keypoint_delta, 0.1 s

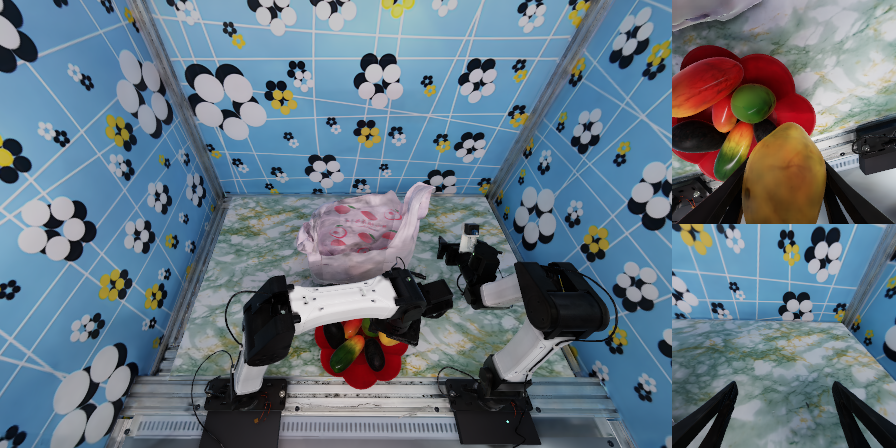R 390 726 558, 2 24 97, 100 -2 -2, 92. L 141 708 254, 6 99 10, 95 -3 -32, 65. Camera 842, 0 76 65, 100 0 0

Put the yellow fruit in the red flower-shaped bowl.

R500500500 L505523489482504507501497498
